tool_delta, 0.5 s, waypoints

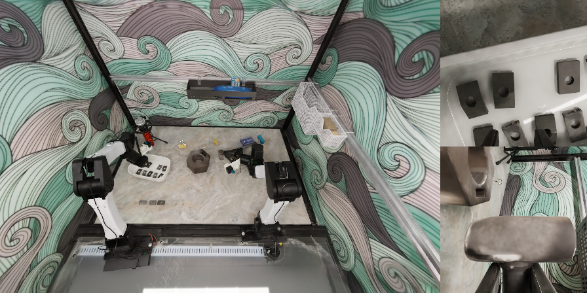R 57 727 540, -87 19 45, -14 -98 14, 20. L -424 822 525, 14 97 21, 91 -5 -41, 31. Camera 882, 2 77 63, 100 -3 0

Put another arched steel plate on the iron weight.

R500500500500500500480 L502489520506500497499
